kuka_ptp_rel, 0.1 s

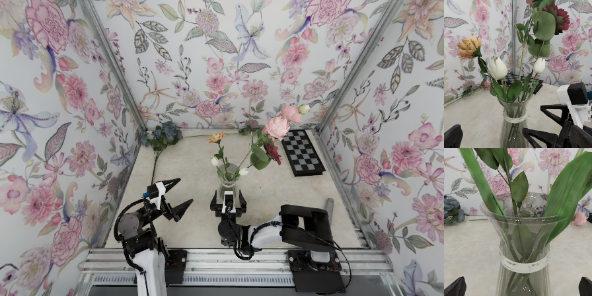R joints 82 113 46 61 81 6, 219 37 165, 100 0 0, 0 -100 0, 95. L joints 23 16 10 33 77 -26, 171 199 284, 57 -82 10, -82 -57 1, 95. Camera -128 62 882, 64 0 -77, 0 -100 0

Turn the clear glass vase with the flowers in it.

R: PTP_REL {A1 -1.29, A2 0.85, A3 1.46, A4 -0.58, A5 -0.07, A6 -0.05}
